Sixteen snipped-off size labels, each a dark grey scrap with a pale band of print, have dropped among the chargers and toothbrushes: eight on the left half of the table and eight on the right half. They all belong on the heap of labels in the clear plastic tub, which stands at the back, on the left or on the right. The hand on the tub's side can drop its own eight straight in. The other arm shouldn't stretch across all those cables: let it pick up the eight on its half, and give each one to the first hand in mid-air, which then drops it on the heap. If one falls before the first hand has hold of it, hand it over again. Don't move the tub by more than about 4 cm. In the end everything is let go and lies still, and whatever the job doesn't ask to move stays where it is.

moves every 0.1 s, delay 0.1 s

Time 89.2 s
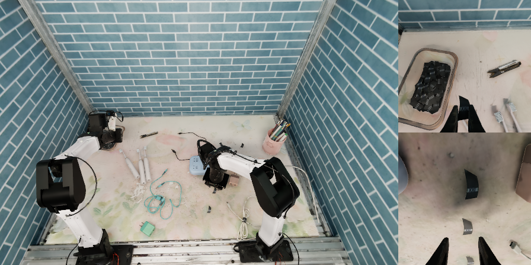C550 R515716351497600498593502463036 L391694416498571571600500503013

R505512501501498496500 L448526531497498500490
R506513500501498496500 L461531523497501499490
R506513500500498496500 L482533509497503499490
R507513498500498495500 L494532502498504499490
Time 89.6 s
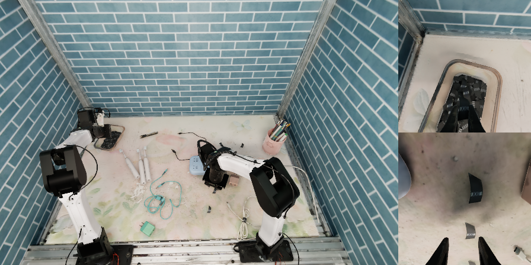C550 R514717351496600499593503463036 L374703425493572569600500509013

R507512499500498495500 L501521500499504500490
R507511498499498495500 L502515499500503500490
R508511498499498495500 L502512497
R508510498499498495500 L502512496
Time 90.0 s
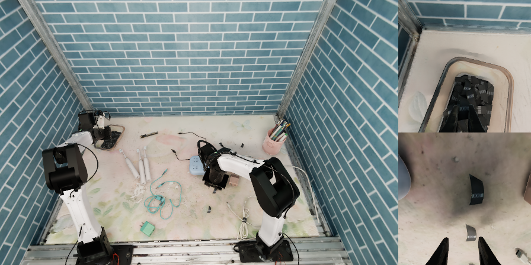C550 R514718352496600500593504463036 L374706426494571570600501508013

R508510497499498495500 L502512495498502499490
R507509497499498495500 L502512495497502499490
R505507498499499496500 L502512494497502499490
R502503500 L502513494497502499490
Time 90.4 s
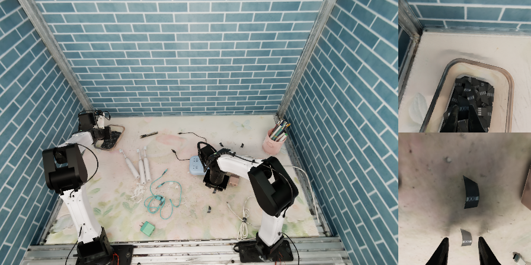C550 R516720351500600499593500464036 L374706427494571571600501507013

L502512494497502499490
L501508496
L501503498
hold
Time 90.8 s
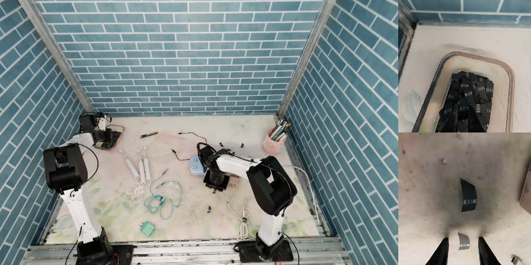C550 R516720351501600499593499464036 L375709426496572569600500505013

hold
hold
R500502499499500500500 L500495499500500500526
R501505498498500499500 L500491499500500500526
R501508497497500499500 L506475494500501500521
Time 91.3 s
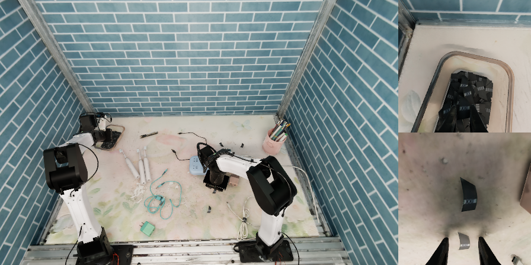C550 R516721351501600499593499464036 L375709425497572569600500505038

R502509497497500498500 L513459490
R502511496496500498500 L533451475501509500500
R503513495495500497500 L550444464503516501500
R503513495496500498464 L567451454504524500500
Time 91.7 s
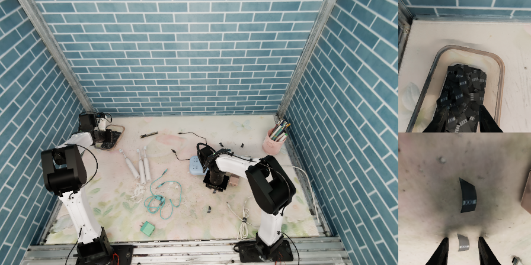C550 R516721351502600498593498464036 L379705420499575566600499502038

R503513495496500498464 L572462452505528500500
R505509494497500498483 L572474451506530500500
R505504495498500498488 L571478451507530500500
R505496496499500499488 L572477453510530499500
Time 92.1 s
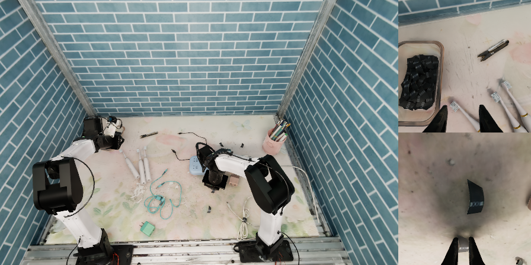C550 R515721352500600498594499465013 L404698402520574564596498472038

R504489497501500500488 L572473456514530499500
R503472498500501501490 L572472457517528498500
R502455499500502502490 L572473457518527498500
R492440507498512511490 L572475458519525497500
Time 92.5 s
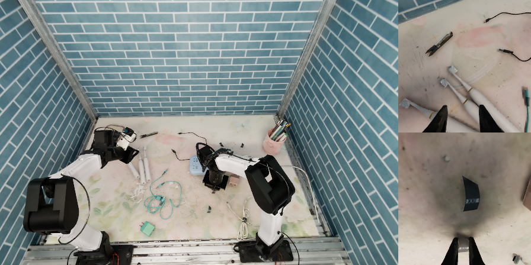C550 R516719351502600497594497465013 L424696387538570561585499447038

R485434512495523521490 L571475460520524497500
R479446511487532528490 L570477461520521496500
R477459507481537532490 L569477462520518495500
R468472503478534531490 L569477463519514495500
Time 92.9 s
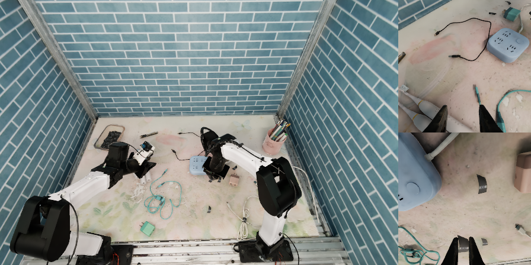C550 R511702358480598496581514443013 L451695369558560555564507424038

R461478502477531530490 L567478465518509495500
R459485499482521522490 L566479470516503495500
R461488497488514515490 L564480473513498494500
R471489498494508510490 L558483482510493494500
